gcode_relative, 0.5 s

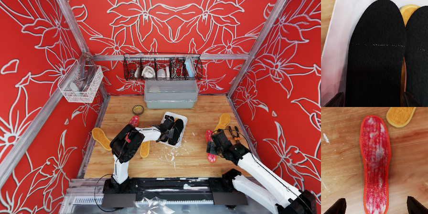R 194 -269 93, 49 -10 -86, -20 -98 1, 79. L 354 35 26, 55 -16 -82, -24 -97 3, 73. Camera -133 76 886, 64 0 -77, -1 -100 0

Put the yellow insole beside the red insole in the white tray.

T1 G91 G1 X0.0 Y0.0 Z0.0 A0.0 B0.0 C0.0 S79.4
T2 G91 G1 X-9.7 Y12.4 Z62.5 A0.6 B0.9 C1.0 S81.7
